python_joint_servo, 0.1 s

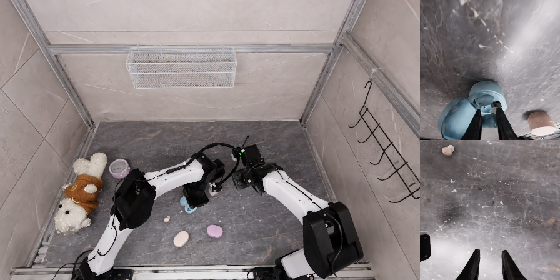R joints 21 84 54 -30 0 -1, 333 -181 107, 46 18 -87, 36 -93 0, 26. L joints -50 132 109 -81 -4 12, 256 14 41, -11 24 -96, -89 -45 -1, 18. Camera -122 -53 891, 64 -1 -77, -1 -100 0
right.servo_j([0.358, 1.471, 0.940, -0.530, 0.003, -0.015])
right.gripper.move(0.026)
left.servo_j([-0.871, 2.312, 1.897, -1.422, -0.062, 0.207])
left.gripper.move(0.018)

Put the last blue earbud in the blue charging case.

right.gripper.move(0.025)
left.servo_j([-0.875, 2.311, 1.877, -1.415, -0.077, 0.226])
left.gripper.move(0.015)
